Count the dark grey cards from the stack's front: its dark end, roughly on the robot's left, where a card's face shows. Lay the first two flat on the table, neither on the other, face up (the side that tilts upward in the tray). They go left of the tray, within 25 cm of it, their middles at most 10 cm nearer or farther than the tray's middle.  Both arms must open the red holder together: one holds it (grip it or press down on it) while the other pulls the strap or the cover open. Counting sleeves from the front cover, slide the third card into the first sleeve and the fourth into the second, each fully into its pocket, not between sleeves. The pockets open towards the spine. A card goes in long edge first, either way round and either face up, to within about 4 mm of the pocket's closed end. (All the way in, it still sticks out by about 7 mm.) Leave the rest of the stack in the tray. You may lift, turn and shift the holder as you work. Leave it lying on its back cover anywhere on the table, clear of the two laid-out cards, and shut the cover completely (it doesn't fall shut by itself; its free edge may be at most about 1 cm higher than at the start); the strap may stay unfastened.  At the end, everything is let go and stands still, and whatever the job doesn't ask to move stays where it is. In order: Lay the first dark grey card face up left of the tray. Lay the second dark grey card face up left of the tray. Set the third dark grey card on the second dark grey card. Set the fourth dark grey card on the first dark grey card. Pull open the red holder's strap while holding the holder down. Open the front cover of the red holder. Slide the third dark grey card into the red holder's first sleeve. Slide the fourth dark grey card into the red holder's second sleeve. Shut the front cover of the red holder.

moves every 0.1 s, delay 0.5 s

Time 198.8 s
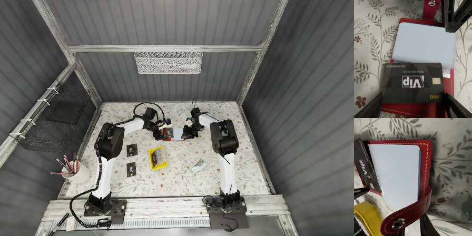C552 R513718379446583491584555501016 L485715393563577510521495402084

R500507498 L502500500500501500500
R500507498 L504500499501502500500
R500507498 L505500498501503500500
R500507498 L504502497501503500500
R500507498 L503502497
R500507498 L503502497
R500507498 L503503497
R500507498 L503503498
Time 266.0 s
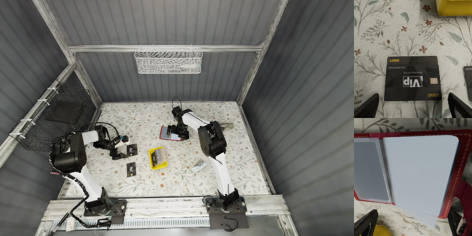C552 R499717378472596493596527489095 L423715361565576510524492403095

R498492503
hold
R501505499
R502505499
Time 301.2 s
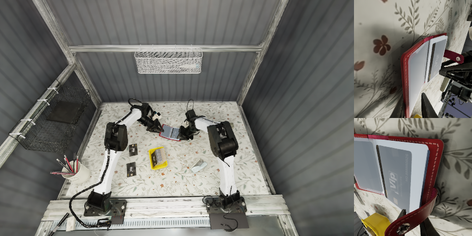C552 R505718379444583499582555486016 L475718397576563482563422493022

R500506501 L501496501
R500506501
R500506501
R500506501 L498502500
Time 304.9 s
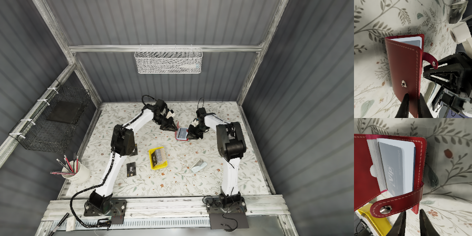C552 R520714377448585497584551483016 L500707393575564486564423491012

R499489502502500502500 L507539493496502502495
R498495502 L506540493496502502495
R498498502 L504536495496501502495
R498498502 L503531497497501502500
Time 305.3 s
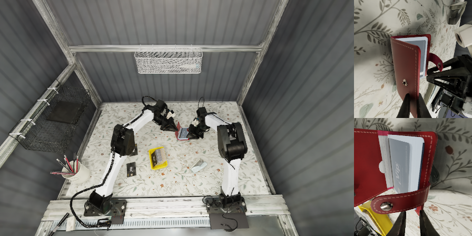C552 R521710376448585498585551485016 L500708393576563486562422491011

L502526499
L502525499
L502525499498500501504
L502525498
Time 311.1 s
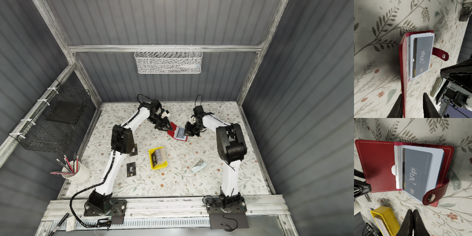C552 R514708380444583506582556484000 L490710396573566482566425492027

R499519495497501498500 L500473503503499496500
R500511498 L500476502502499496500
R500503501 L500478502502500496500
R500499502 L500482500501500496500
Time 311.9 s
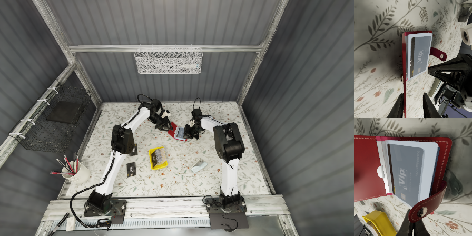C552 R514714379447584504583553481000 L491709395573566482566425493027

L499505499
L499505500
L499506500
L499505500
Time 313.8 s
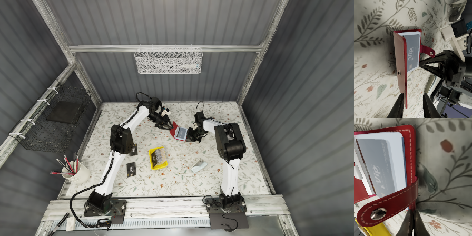C552 R518719375448585502582551476000 L491704395575563482563423492027

R501504506504499500500
R501504506504499500500
R501504506504499500500 L500498501
R501504506504499500500 L500498501
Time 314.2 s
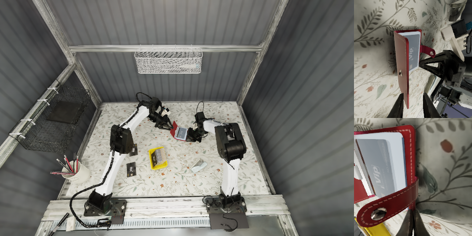C552 R518719375447585503582552476000 L491704395575563482563423492027

R501504506504499499500
R501504505504499499500
R501504505504499499500
R501504506504499499500
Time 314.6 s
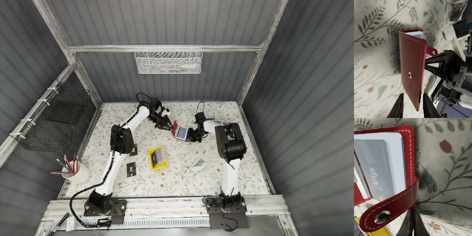C552 R518719375446584503582553476000 L491705395575563482563423493027

R501504505503499499500
R501504505503499499500
R501504505503499499500
R501504505503499499500
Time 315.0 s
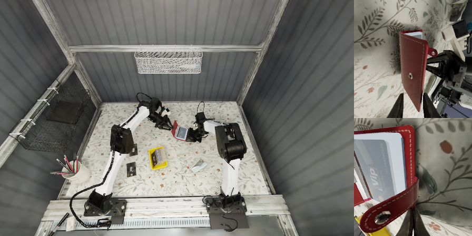C552 R518719375446584503581553477000 L492705395575563482563423493027

R501504505503500499500
R501504504
R502504503
R502503503
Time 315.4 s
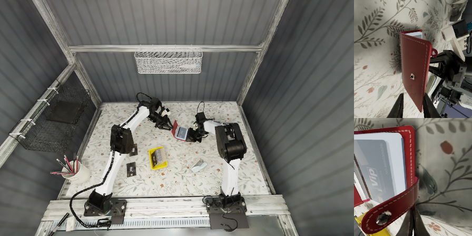C552 R518719376446584503581554477000 L492705395575563482563423493027

R502503502
R502503502
R502503502
R502503501
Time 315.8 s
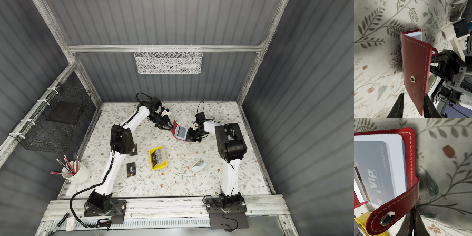C552 R518720376445584505581554479000 L492705395575563482563423492027

R502503500
R501503499
R501502499
R501502499
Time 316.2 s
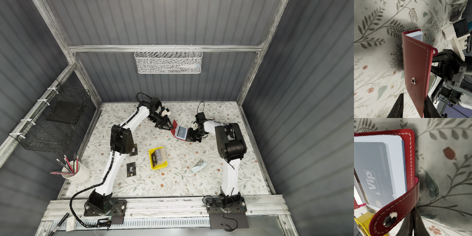C552 R518720377445584505581554479000 L492705395575563482563423492027

R501502499
hold
R501502499
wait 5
R499496499499500499514
R498491500499500499508
R497488499499500499507 L500501500500501501500
R496484498 L500502501500502500500
R493483498498500500507 L499506501500503501505
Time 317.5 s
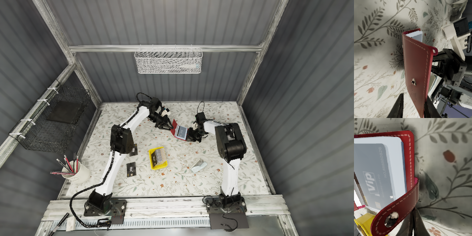C552 R518720377445584506581555480000 L492705395575563482563423492027

R490482498497500501505 L498517498497503502505
R487484498497500502505 L496523494494502503500
R486486498497500503500 L496522493493501503500
R489490497497500503500 L496516494494500502500
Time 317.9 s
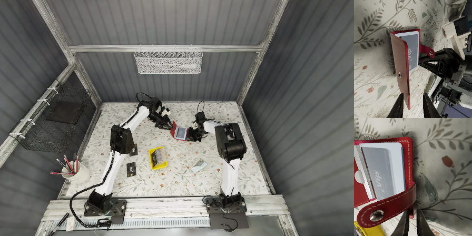C552 R519720378447584507582553480009 L492703396576563483563423491027

R491493496498500503500 L497514496495500502500
R492494496498500503500 L497514496496500502500
R492497496498500503500 L497514497496500502500
R492500496498500503500 L497513497496500502500
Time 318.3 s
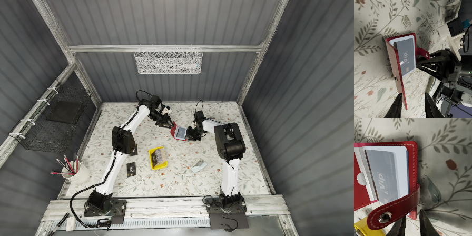C552 R518719379449586507583551480016 L492702397576563483562422487031

R492502496498500503500 L498510498497500501500
R492501495498500503500 L499505499
R493501495498500503500
R494502494497500502500 L500497500
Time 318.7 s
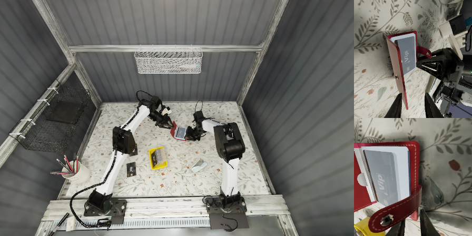C552 R517719379449586507583551479017 L492703396575563482562423488031

R494501493497500502500 L500497500
R495501492496500502500 L500497500
R495502492496499502500 L500498501
R495502492496499502500 L500497501
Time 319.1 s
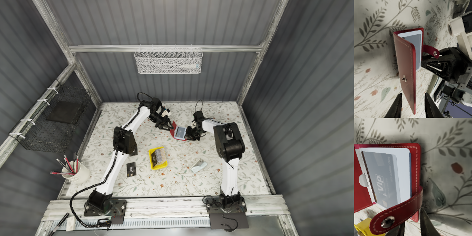C552 R517719380448585508583552480017 L492707395574564480563423490031

R495501492497499501500 L501498501
R496501492497499501500 L501499500
R496502492497499501500
R498502493497499500500 L500502499
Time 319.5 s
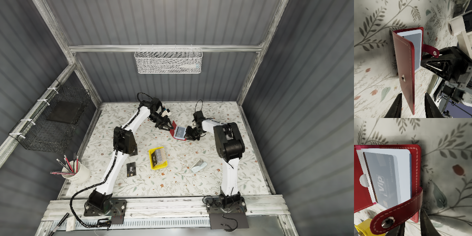C552 R516719380448585509582553480017 L491707395574564479563423490031

R499501493497499500500 L500502499
R499502493497499500500
R499502493497499500500
R499502493497499500500
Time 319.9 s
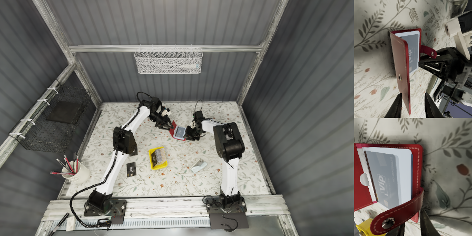C552 R516719380447584509582554479017 L492706396574564480563423489031

R500501494 L501497501
R500501494 L501498501
R501501495 L501498501
R501501496 L500497501
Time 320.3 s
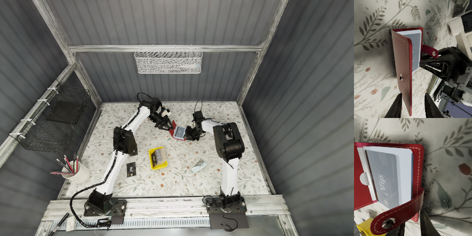C552 R515719380447584509582554479017 L491707395574564479563423490031

R501501497 L500498500
R501501497 L501498500
R501501497 L500498500
R501501497 L500498500
R501501498 L500498500
R501501497 L500498500
R501501498 L500498500
R501501498 L500498500
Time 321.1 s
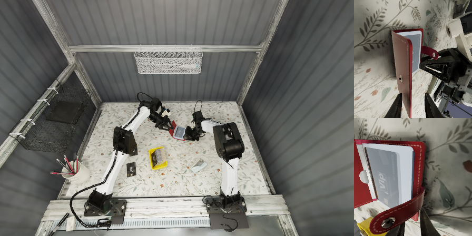C552 R515719379446584508581554479017 L491707395574564480563423490031

R501501499 L500498500
R502501499 L500498500
L500498500
L500498500
R502501499 L500498500
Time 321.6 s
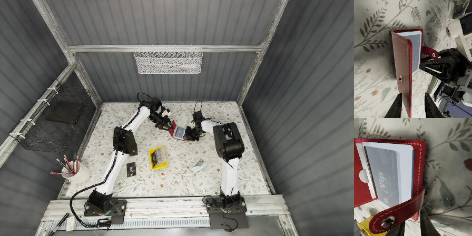C552 R515719379446584507581554479017 L491707395574564480563423490031

L500498500
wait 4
L506498499500501500500
L511497498500503500500
R502501500 L518500495
L520511489495502502500
L526520484492502504500
L530520485493501503500
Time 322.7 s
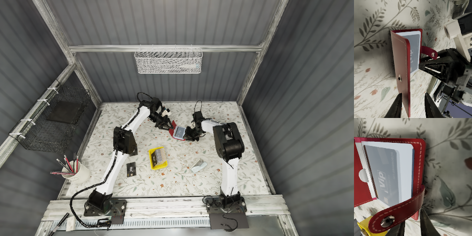C552 R515719379446584507581554479017 L491706396574564480563423490031

L523518490494501503500
L519519495496500503500
L516520499497500502500
L516521500498500502500
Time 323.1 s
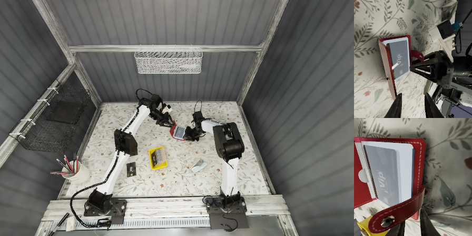C552 R515719379446584507581554479017 L495700397576563483561422485031

L515522499498500502500
R502501500 L514522498498500503500
L513522498498500503500
L513523499498500503500
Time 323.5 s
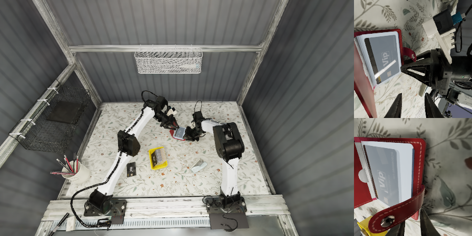C552 R515719379446584507581554479017 L501701393575563480561422487031

L512524499
L512524499
L510522499
L508520500
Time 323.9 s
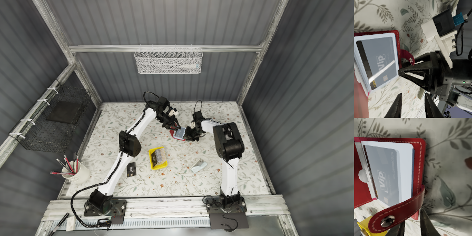C552 R515719379446584507581554479017 L504702392576562480561422488031

L506519501
L505519501
L504517500
R502501500 L503511500
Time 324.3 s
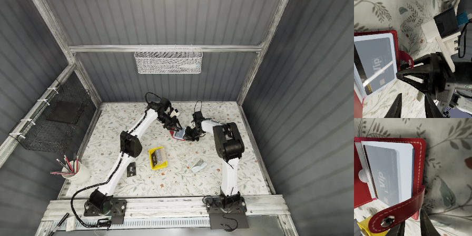C552 R515719379446584507581554479017 L506704391575562479561422489031

L501504501
hold
hold
hold
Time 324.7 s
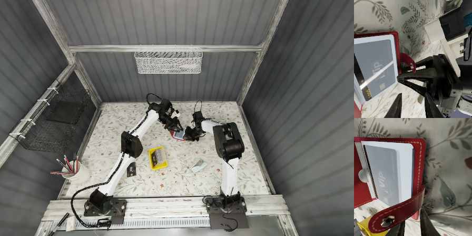C552 R515719379446584507581554479017 L507706391575563479562422489031

hold
hold
hold
R506498499500501501500 L492489501500500500494
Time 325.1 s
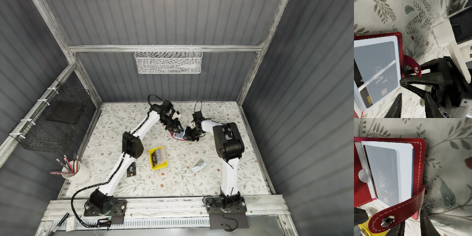C552 R515719379446584507581554479017 L508708391574564479563423489031

R510496498501502503500 L485479502500500500494
R512495498502503507494 L473474503500500500488
R514494499503503509494 L462469504500501500488
R513493503505503512494 L453467508501501499488
R512493507507502513500 L453465508502501498491
R510492509507502510500 L466467503503502497494
R510492511508502509500 L474473500502503497495
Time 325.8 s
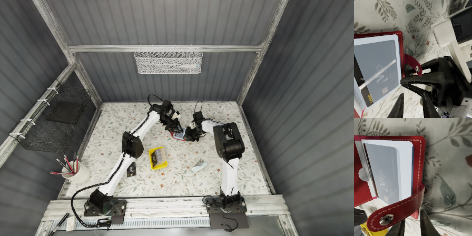C552 R515719378444583506580556479016 L507709391574564479564424490024

R510492512508502507500 L480477498502504497495
R510492513509502507500 L482479498502504497500
R510492514509502506500 L485480498502503496500
R509493515509502505500 L486480500501502496500
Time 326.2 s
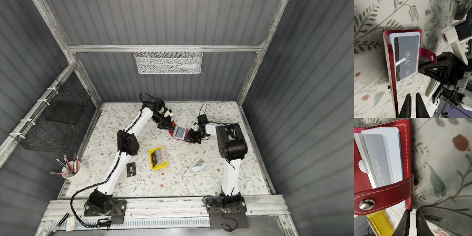C552 R516720375434575506572566477007 L493707395573566480566425493007

R508494516509503506495 L490479499501501496504
R508496518510503508495 L495479498501502496500
R505496520511503509500 L499479496501502496500
R502497521511503507500 L500479496501502496500
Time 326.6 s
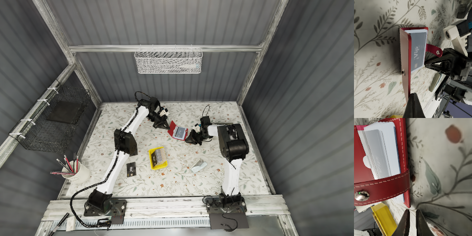C552 R517720374427568506565572477007 L487707396572566479566425490000

R502498522510503504500 L500479496501502496500
R502499523510504501500 L500479497500501496500
R502499522509504499500 L500480498501501497500
R504499522509505498500 L500482499
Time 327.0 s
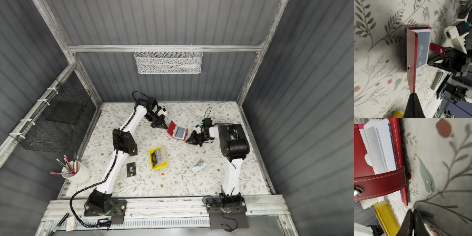C552 R518720373422562507559577477000 L484707397572566479566425490000

R505499521508504497500 L499487500
R505499520508504496500 L499493501
R506499519508504496500
R506499519508504496500 L500503501
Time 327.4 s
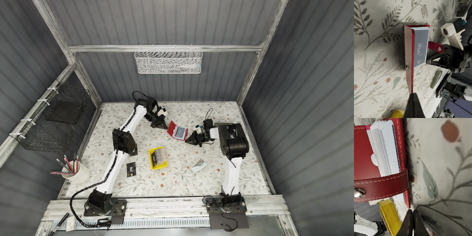C552 R517721374418557507554581479000 L484706396573565478565424490000

R506500519508504496500 L500503501
R506500519508504496500 L501503501
R506499519508504496500 L501503501
R505499519508504497500 L501503501
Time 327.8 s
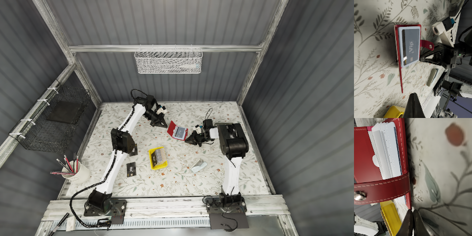C552 R516721374417556508553582479000 L484701396574564479563423489000

R505499518508504497500 L500503501
R506499518508504497500 L500503501
R506499518508504496500 L500503501
R506499516507503497500 L500503501
R505499514506503497500 L500503501
R505499512505503497500 L500503501
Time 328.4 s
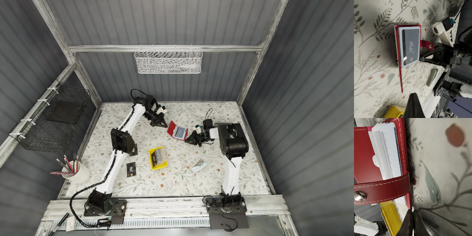C552 R516721375417556508553582479000 L484701396574564479563423489000

R505499510504502498500 L500503501
R504499507503502498500 L500503501
R502499504 L500503501
R501499503 L500503501
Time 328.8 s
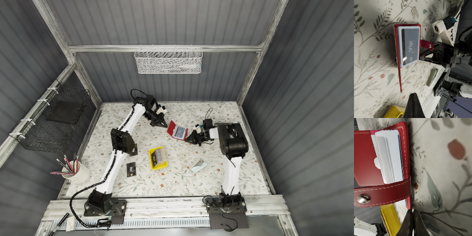C552 R516721376418556511554582481000 L484700396574564479563423489000

R501499501 L500503501
L500503500
L500503500
L500503500
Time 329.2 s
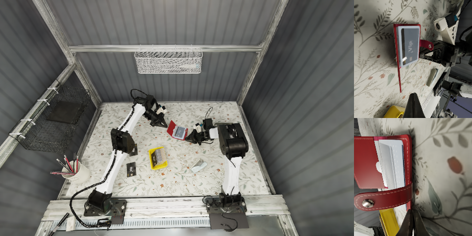C552 R516721378419557513555582483000 L484700396574564479563423489000

L500503500
L500503500
L497516501
L494530503
L499538501
L505542498
L514520498504500499500
L531504497508502498500
L542490493507504497500
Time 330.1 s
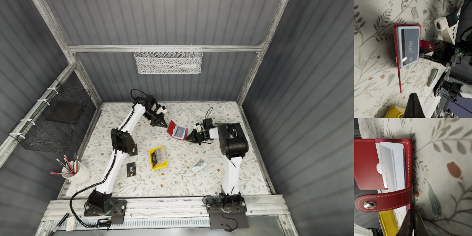C552 R517721379419557514555582483000 L484702396574564479563423488000

R499499499 L550482488506505496500
R498499499 L557477484505506495500
R498499499 L560476480504507494500
R497499498 L557478479503508493500
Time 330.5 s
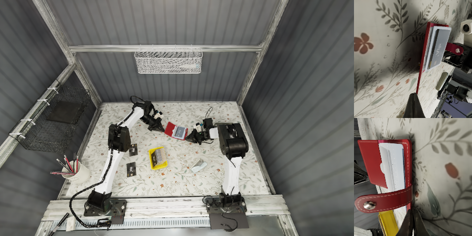C552 R517721379420558515556581483000 L478716397573565480566425497000

R496499498 L558485476502508493500
R495499498 L556493474501508493500
R495499498 L553502475500508494500
R495499498 L544511478499507497500
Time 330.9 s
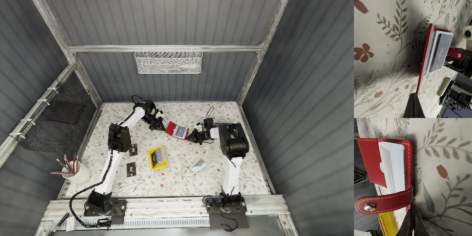C552 R518721379420559516556581482000 L480714399571568484569427496000

R495499498 L529521483498505501500
R495499498 L513527489496501504500
R495499498 L504527494496499505500
R495499498 L501527495495498506500
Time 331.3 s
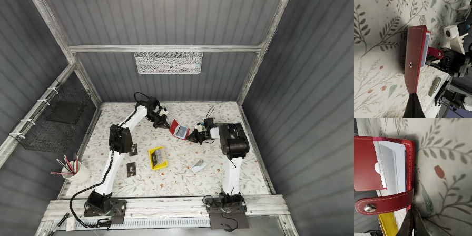C552 R519721379421559516556581482000 L490705397575565485564424492000

R495499498 L500527496496499506500
R495499498 L498526497497499507500
R495499498 L496526498497499507500
R495499498 L495526499498499507500
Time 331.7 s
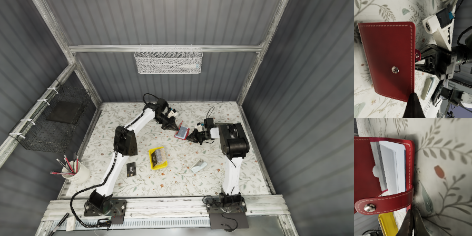C552 R519721379421559516556581482000 L503704392577560481558420485000

R495499498 L494525499498498507500
R495499498 L494525499497498507500
R495499498 L494525499497498507500
R495499498 L496515498498499504500
